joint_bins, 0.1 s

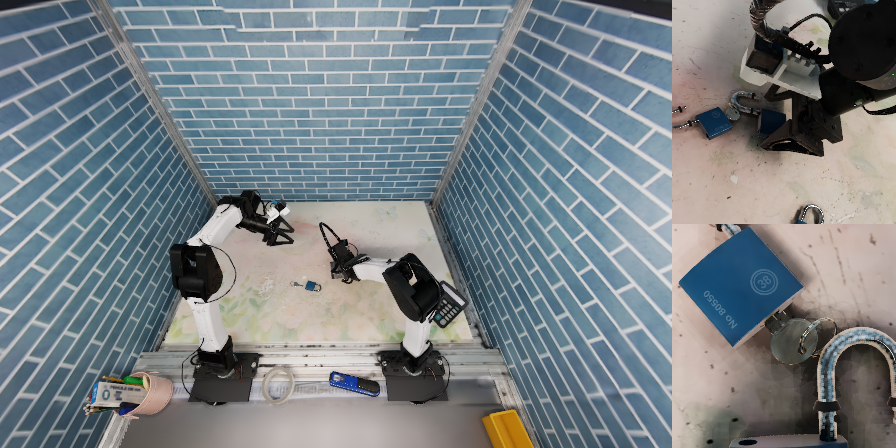R joints 37 105 57 -15 14 27, 349 -96 23, 50 6 -87, 11 -99 -1, 76. L joints -7 117 105 -74 62 61, 380 107 221, -8 -88 -47, -92 -12 37, 77. Camera -139 -59 903, 64 0 -77, -1 -100 -1

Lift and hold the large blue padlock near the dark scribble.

128 128 128 129 128 128 98 128 128 128 128 128 128 216
